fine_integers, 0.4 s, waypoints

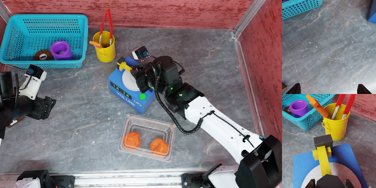R 384 -26 205, 66 54 -52, 63 -78 -1, 29. L 266 280 213, 53 -19 -82, -34 -94 -1, 62. Camera 13 2 851, 39 -6 -92, -2 -100 6
38412,-2629,20475,-23348,-8225,-13139,2937,26597,27996,21329,28670,-5061,8903,6242

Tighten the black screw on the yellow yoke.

39110,-4112,20205,-25946,-3306,-15111,2329,26596,27993,21326,28654,-5083,8884,6296
